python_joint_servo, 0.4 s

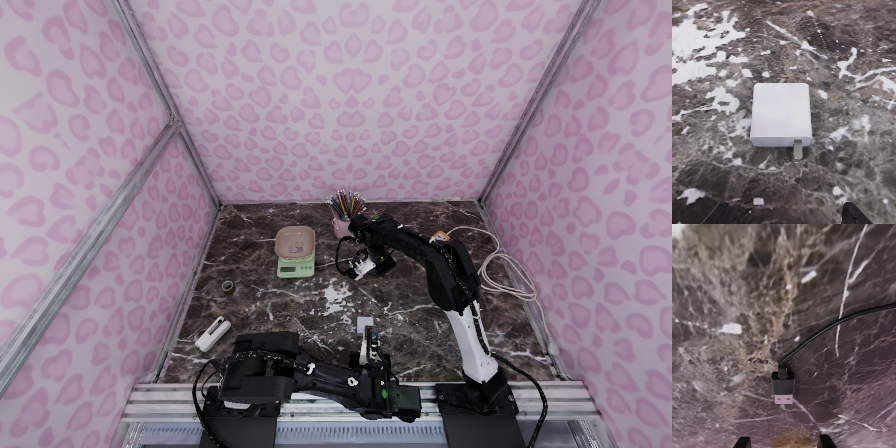R joints 34 131 108 -70 16 -79, 381 -101 53, 10 -25 -96, 92 39 -1, 33. L joints -94 108 64 -43 -52 -88, 109 -29 73, 77 -7 -64, -7 -100 1, 55. Camera -119 50 885, 64 1 -77, -1 -100 -1
right.servo_j([0.590, 2.281, 1.879, -1.220, 0.286, -1.377])
right.gripper.move(0.033)
left.servo_j([-1.639, 1.892, 1.113, -0.751, -0.900, -1.537])
left.gripper.move(0.055)

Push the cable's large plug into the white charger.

right.servo_j([0.593, 2.320, 1.806, -1.109, 0.294, -1.365])
right.gripper.move(0.034)
left.servo_j([-1.554, 2.005, 0.981, -0.355, -1.063, -1.351])
left.gripper.move(0.076)
